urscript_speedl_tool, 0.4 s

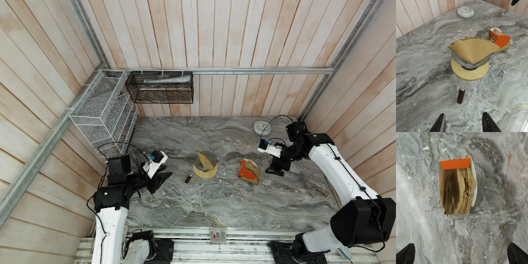R 302 704 381, -37 91 19, 44 0 90, 93. L -142 615 303, 65 52 55, 65 -1 -76, 37. Camera 892, -2 78 62, 100 3 0

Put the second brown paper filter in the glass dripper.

speedl(in_tool([0.001, 0.000, -0.001, 0.00, 0.00, 0.00]), a=5) # right
rq_move(0) # right
speedl(in_tool([0.000, 0.000, 0.000, 0.00, 0.00, 0.00]), a=5) # left
rq_move(151) # left
